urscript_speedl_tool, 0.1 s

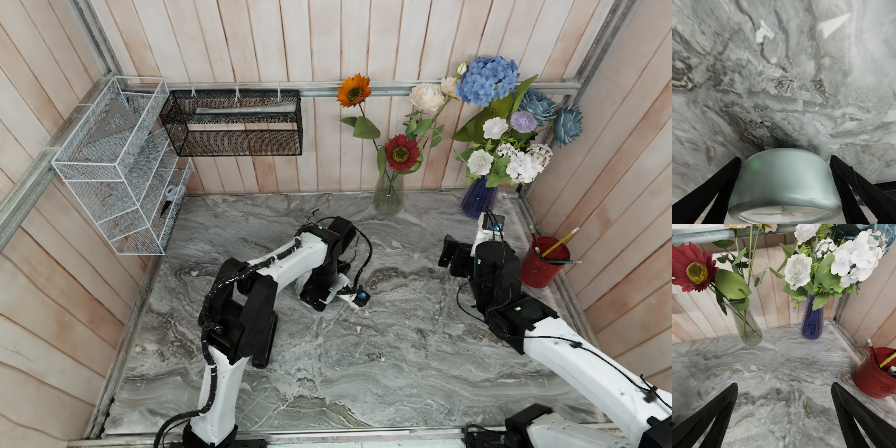R 290 654 489, 9 33 94, 99 8 -12, 94. L -30 846 472, 2 100 6, -52 7 -85, 92. Camera 883, -1 77 64, 100 1 0

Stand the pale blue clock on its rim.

speedl(in_tool([0.000, 0.000, 0.000, 0.00, 0.00, 0.00]), a=5) # right
rq_move(0) # right
speedl(in_tool([0.006, -0.011, -0.033, 0.37, 0.29, -0.55]), a=5) # left
rq_move(35) # left
